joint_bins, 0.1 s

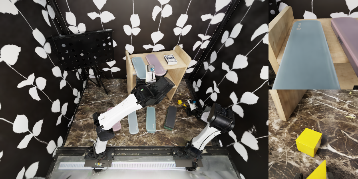R joints -34 108 35 27 -51 -38, 370 -400 27, 81 38 -45, 43 -90 1, 29. L joints -63 110 135 -63 -71 -36, 317 4 442, 96 18 -22, 18 -98 -1, 88. Camera -138 79 887, 64 -2 -77, -1 -100 1

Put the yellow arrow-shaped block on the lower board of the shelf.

128 128 128 128 128 128 0 131 127 124 132 129 131 238
